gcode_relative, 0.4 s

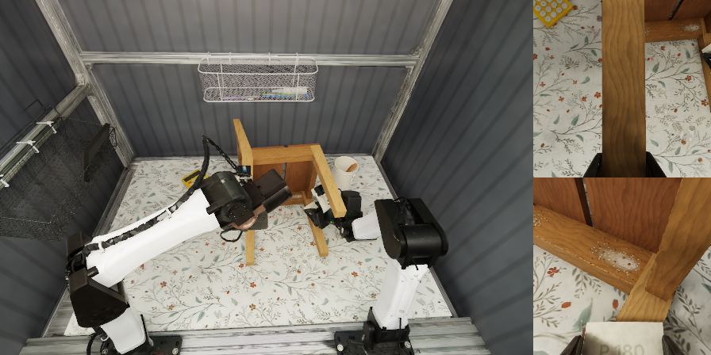R 437 -205 41, 70 51 -49, 59 -81 1, 54. L 253 28 262, 55 1 -83, 2 -100 0, 28. Camera -121 -5 805, 68 -3 -73, -2 -100 2

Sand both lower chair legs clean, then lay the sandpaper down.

T1 G91 G1 X-52.8 Y-3.2 Z3.0 A0.0 B-0.1 C0.0 S50.1
T2 G91 G1 X0.0 Y0.0 Z0.0 A0.0 B0.0 C0.0 S19.0
